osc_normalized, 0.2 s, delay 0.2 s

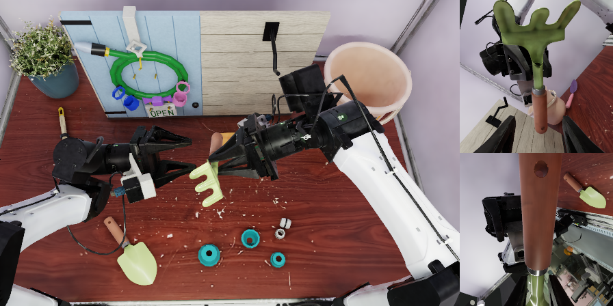R 246 -25 306, -19 89 -41, -52 -44 -73, 21. L 276 35 275, -1 -99 14, -53 -11 -84, 51. Camera -7 -7 861, 44 -6 -90, -2 -100 5

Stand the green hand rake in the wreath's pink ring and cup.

[0.000, 0.000, 0.000, 0.000, 0.000, 0.000, 1.00, 0.000, 0.000, 0.000, 0.000, 0.000, 0.000, -0.17]
